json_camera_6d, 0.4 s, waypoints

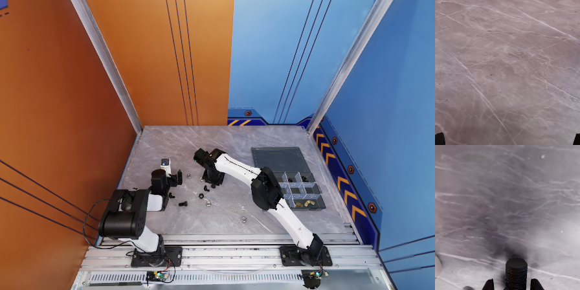R -19 199 945, -1 57 82, 96 24 -16, 30. L -248 138 938, -2 -40 92, 100 3 3, 95. Camera 875, 0 -65 -76
{"right": {"position": [-0.019, 0.199, 0.945], "rotation": [0.291, -0.787, 0.544, 0.957, 0.244, -0.158], "gripper": 0.030}, "left": {"position": [-0.248, 0.138, 0.938], "rotation": [0.041, -0.916, -0.399, 0.999, 0.031, 0.031], "gripper": 0.095}}

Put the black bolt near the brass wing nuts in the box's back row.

{"right": {"position": [-0.019, 0.205, 0.952], "rotation": [0.293, -0.783, 0.549, 0.956, 0.242, -0.166], "gripper": 0.031}, "left": {"position": [-0.249, 0.138, 0.937], "rotation": [0.040, -0.916, -0.399, 0.999, 0.031, 0.031], "gripper": 0.095}}
